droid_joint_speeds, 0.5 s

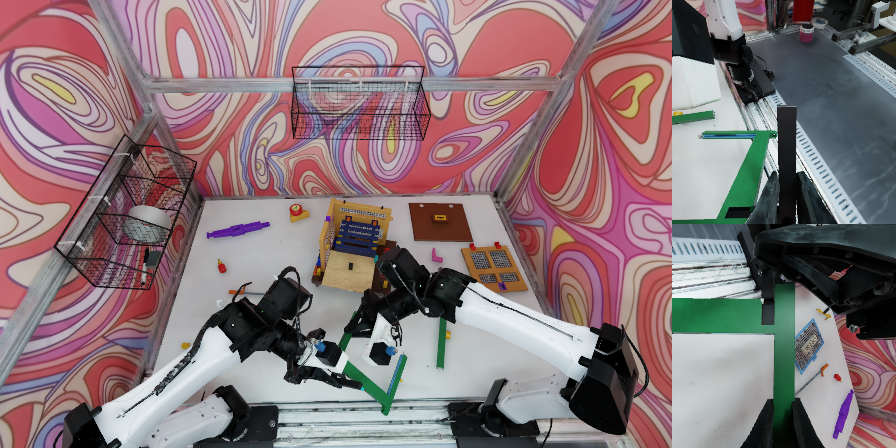R joints 50 81 64 -39 -39 -103, 145 28 213, -18 75 -63, 34 65 68, 14. L joints -45 57 49 -56 57 59, 43 61 230, -41 -77 -48, -89 45 3, 12. Camera -119 63 905, 63 -1 -77, -2 -100 -1

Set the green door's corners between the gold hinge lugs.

[0.00, 0.00, 0.00, 0.00, 0.00, 0.00, 1.00, 0.01, 0.04, 0.03, -0.01, 0.01, 0.02, 1.00]
